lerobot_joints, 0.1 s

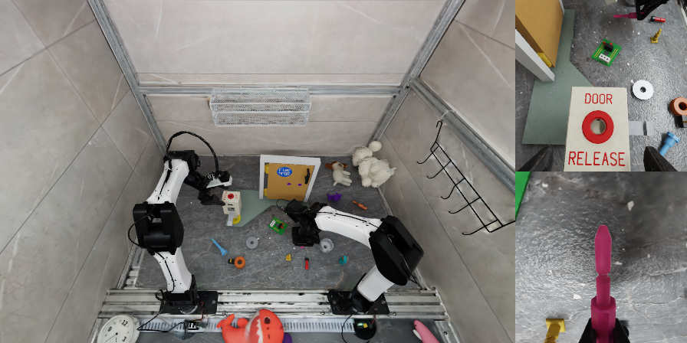R joints 42 95 57 -52 0 43, 206 -125 47, -1 -1 -100, -2 -100 1, 14. L joints 1 108 98 -86 44 98, 340 196 205, -5 -70 -71, -100 8 0, 71. Camera -120 63 901, 64 0 -77, 0 -100 0
{"right_j1.pos": 41.6, "right_j2.pos": 95.3, "right_j3.pos": 57.1, "right_j4.pos": -52.3, "right_j5.pos": -0.5, "right_j6.pos": 42.5, "right_grip.pos": 15, "left_j1.pos": 1.3, "left_j2.pos": 108.1, "left_j3.pos": 98.3, "left_j4.pos": -85.9, "left_j5.pos": 43.9, "left_j6.pos": 98.1, "left_grip.pos": 76}

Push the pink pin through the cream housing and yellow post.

{"right_j1.pos": 43.7, "right_j2.pos": 95.1, "right_j3.pos": 55.4, "right_j4.pos": -49.4, "right_j5.pos": 0.2, "right_j6.pos": 44.2, "right_grip.pos": 0, "left_j1.pos": 1.3, "left_j2.pos": 108.1, "left_j3.pos": 98.3, "left_j4.pos": -85.9, "left_j5.pos": 43.9, "left_j6.pos": 98.1, "left_grip.pos": 75}
